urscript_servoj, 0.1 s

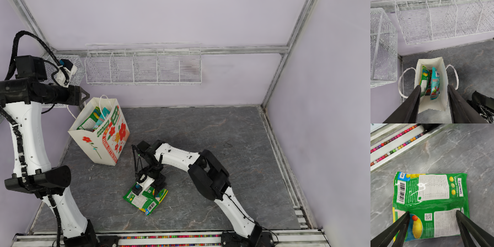R joints 52 132 105 -62 -30 -94, 208 101 40, -39 33 -86, 56 82 6, 84. L joints 10 113 152 -85 18 16, 442 329 395, 71 -20 -68, -24 -97 3, 49. Camera -112 -59 881, 64 -1 -77, -2 -100 0
servoj([0.9104, 2.3038, 1.8405, -1.0873, -0.5311, -1.6467]) # right
rq_move(36) # right
servoj([0.1685, 1.9689, 2.6493, -1.4767, 0.3228, 0.2753]) # left
rq_move(127) # left

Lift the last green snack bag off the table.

servoj([0.9277, 2.3222, 1.7984, -1.0714, -0.4768, -1.6165]) # right
rq_move(69) # right
servoj([0.1779, 1.9376, 2.6185, -1.4425, 0.3183, 0.2786]) # left
rq_move(129) # left
